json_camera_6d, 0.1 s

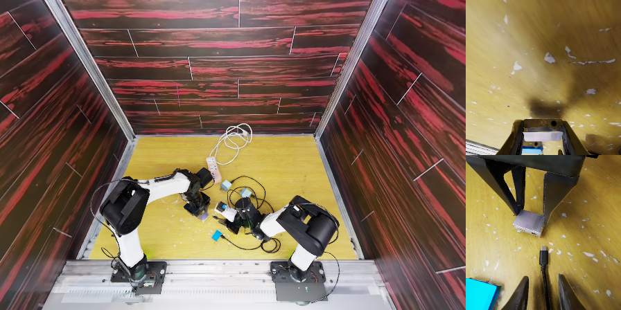R -46 284 880, -74 15 65, 38 -71 59, 32. L -140 267 894, 15 75 65, 65 -57 51, 39. Camera 891, -1 -63 -78
{"right": {"position": [-0.046, 0.284, 0.880], "rotation": [-0.554, -0.685, -0.473, 0.377, -0.713, 0.591], "gripper": 0.032}, "left": {"position": [-0.140, 0.267, 0.894], "rotation": [-0.747, -0.343, 0.570, 0.648, -0.568, 0.507], "gripper": 0.039}}

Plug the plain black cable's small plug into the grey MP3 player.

{"right": {"position": [-0.060, 0.276, 0.884], "rotation": [-0.529, -0.689, -0.496, 0.391, -0.717, 0.578], "gripper": 0.031}, "left": {"position": [-0.136, 0.262, 0.896], "rotation": [-0.843, -0.212, 0.495, 0.494, -0.670, 0.554], "gripper": 0.032}}
